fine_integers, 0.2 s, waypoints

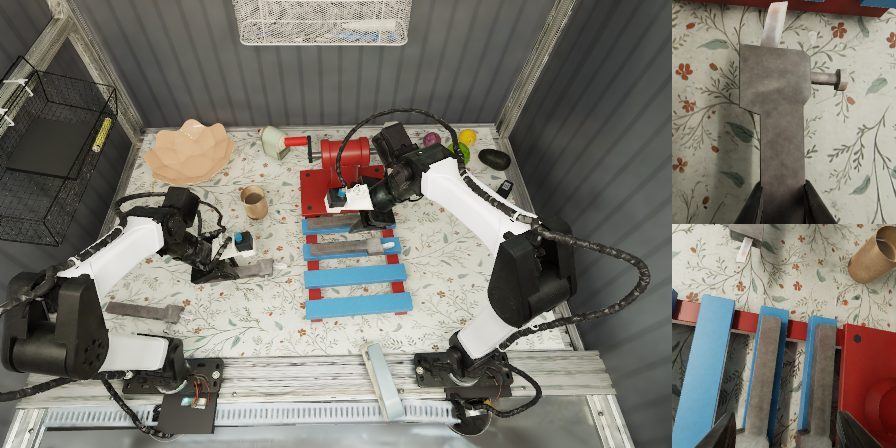R 282 -76 181, 7 60 -80, 96 18 22, 55. L 207 191 84, 1 -50 -87, -99 -11 5, 24. Camera -177 -38 863, 54 -1 -84, -2 -100 -1
28166,-7648,18082,-16489,-21341,-7756,5491,20745,19126,8449,20349,-17992,4986,2440

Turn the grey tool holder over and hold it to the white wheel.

28449,-6376,18827,-14731,-20847,-9670,6180,22137,18275,14168,20758,-15852,5231,0
